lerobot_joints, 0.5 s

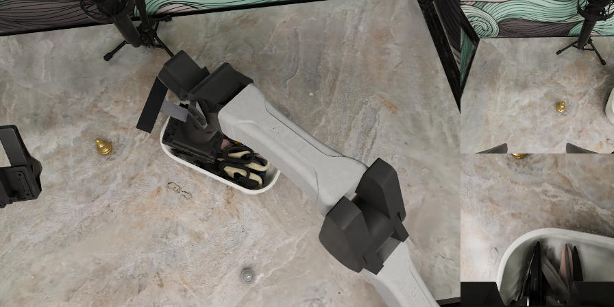R joints 37 143 132 -65 -15 -28, 388 20 38, 4 35 -94, 92 -37 -10, 24. L joints -1 72 70 -40 -1 0, 336 302 215, 74 1 -67, 0 -100 -1, 74. Camera 139 6 735, 33 -5 -94, -14 -99 0
{"right_j1.pos": 37.2, "right_j2.pos": 142.6, "right_j3.pos": 132.3, "right_j4.pos": -65.2, "right_j5.pos": -14.9, "right_j6.pos": -27.9, "right_grip.pos": 32, "left_j1.pos": -0.6, "left_j2.pos": 71.9, "left_j3.pos": 70.2, "left_j4.pos": -40.4, "left_j5.pos": -0.8, "left_j6.pos": 0.0, "left_grip.pos": 100}

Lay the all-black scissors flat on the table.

{"right_j1.pos": 37.3, "right_j2.pos": 142.7, "right_j3.pos": 132.0, "right_j4.pos": -65.2, "right_j5.pos": -15.0, "right_j6.pos": -27.9, "right_grip.pos": 0, "left_j1.pos": -0.6, "left_j2.pos": 71.9, "left_j3.pos": 70.2, "left_j4.pos": -40.4, "left_j5.pos": -0.8, "left_j6.pos": 0.0, "left_grip.pos": 100}
